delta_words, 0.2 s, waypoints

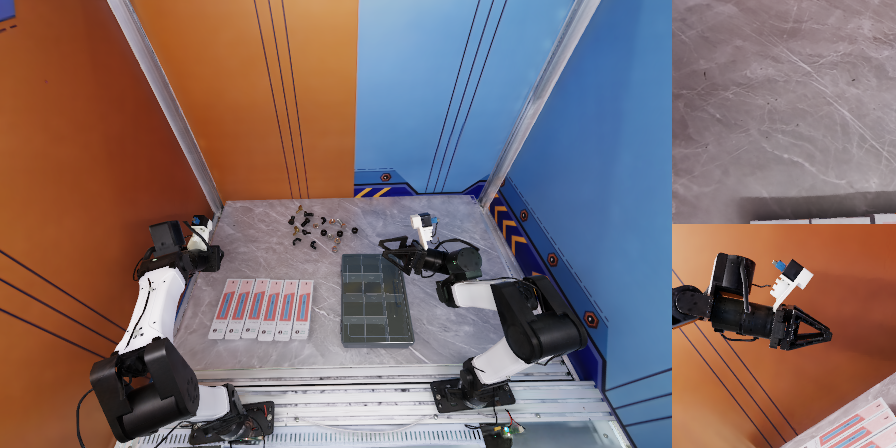R 111 576 433, -97 -19 17, 3 57 82, 89. L -374 643 475, 4 71 70, 100 0 -5, 37. Camera 847, -2 74 67, 100 3 0

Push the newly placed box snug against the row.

R right 0 tipaway 0 open 1 L down 4 tipnear 1 open 1
